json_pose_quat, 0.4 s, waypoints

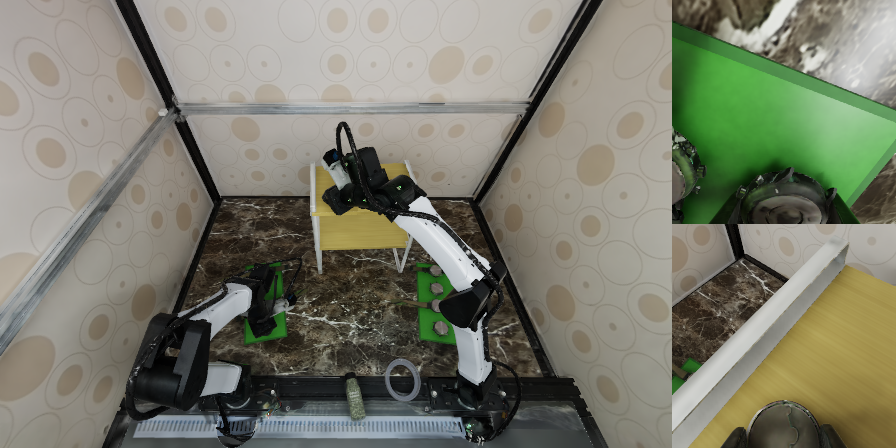R 421 63 350, 60 53 -59, 66 -75 0, 39. L 179 268 20, -1 0 -100, -85 -53 1, 44. Camera -119 53 876, 64 0 -77, 0 -100 1
{"right": {"position": [0.421, 0.063, 0.350], "rotation": [0.160, -0.836, -0.313, -0.421], "gripper": 0.039}, "left": {"position": [0.179, 0.268, 0.020], "rotation": [0.005, 0.875, -0.485, -0.005], "gripper": 0.044}}

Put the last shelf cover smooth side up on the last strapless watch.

{"right": {"position": [0.420, 0.062, 0.346], "rotation": [0.153, -0.841, -0.311, -0.415], "gripper": 0.035}, "left": {"rotation": [0.005, 0.875, -0.484, -0.005], "gripper": 0.054}}
